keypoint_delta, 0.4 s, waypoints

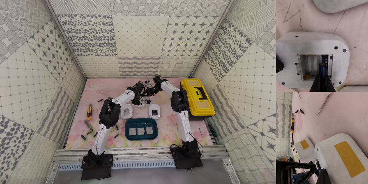R 66 839 601, -82 56 -12, 50 80 32, 0. L 20 852 541, 16 94 29, -29 32 -90, 9. Camera 902, 2 80 61, 100 -2 0

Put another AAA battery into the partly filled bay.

R502506499503506502504505502 L502488504512494517506498500
